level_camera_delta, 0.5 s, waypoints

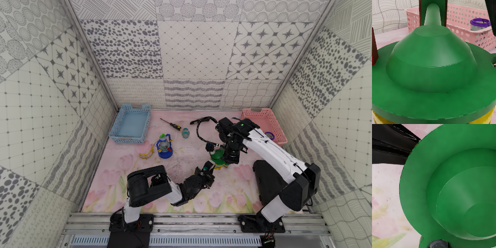R 210 696 345, 2 100 -2, 28 1 96, 22. L 148 764 347, 66 10 74, 75 0 -66, 4. Camera 886, 1 77 63, 100 -1 0

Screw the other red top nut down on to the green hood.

R501510503502501501495 L500500500501499500496
